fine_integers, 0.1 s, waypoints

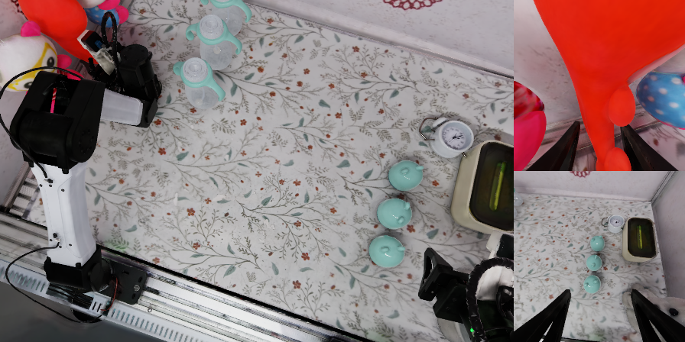R 235 -303 232, 69 6 -72, 10 -100 0, 82. L 465 519 50, 27 96 -10, 96 -27 -2, 55. Camera 156 7 762, 22 6 -97, 31 -95 1
23535,-30259,23189,-28844,-1411,-11534,8237,46465,51855,5013,-14997,-11211,-13332,5506

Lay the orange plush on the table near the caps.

23535,-30259,23188,-28845,-1411,-11533,8320,46638,51968,4726,-15107,-11140,-13295,5219
